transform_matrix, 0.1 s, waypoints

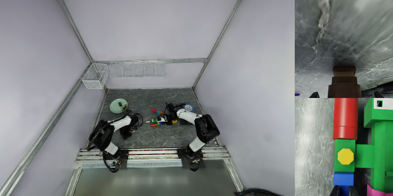R 247 -106 43, -6 50 -86, 99 12 0, 12. L 131 258 40, -27 40 -88, -83 -55 1, 54. Camera -108 38 889, 62 0 -78, -2 -100 -1
right matrix: -0.102 0.993 -0.065 0.247 0.858 0.121 0.499 -0.106 0.503 -0.005 -0.864 0.043; gripper: 0.012
left matrix: 0.481 -0.833 -0.275 0.131 -0.732 -0.554 0.397 0.258 -0.483 0.010 -0.876 0.040; gripper: 0.054

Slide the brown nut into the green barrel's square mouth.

right matrix: -0.094 0.994 -0.061 0.247 0.858 0.112 0.501 -0.106 0.505 -0.005 -0.863 0.042; gripper: 0.000
left matrix: 0.480 -0.836 -0.265 0.132 -0.739 -0.548 0.392 0.257 -0.473 0.007 -0.881 0.040; gripper: 0.055
